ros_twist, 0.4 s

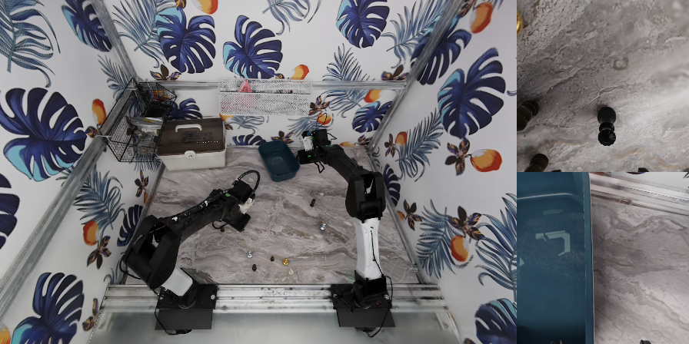R 590 -159 103, 58 28 -76, 31 -95 -11, 45. L 253 134 82, 18 -10 -98, -56 -83 -2, 45. Camera -127 58 887, 62 0 -78, 0 -100 0

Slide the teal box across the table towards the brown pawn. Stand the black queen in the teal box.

right_twist: {linear: {x: 0.000, y: 0.000, z: 0.000}, angular: {x: 0.00, y: 0.00, z: 0.01}}
right_gripper: {position: 0.031}
left_twist: {linear: {x: 0.002, y: -0.001, z: 0.001}, angular: {x: 0.00, y: -0.01, z: 0.02}}
left_gripper: {position: 0.031}
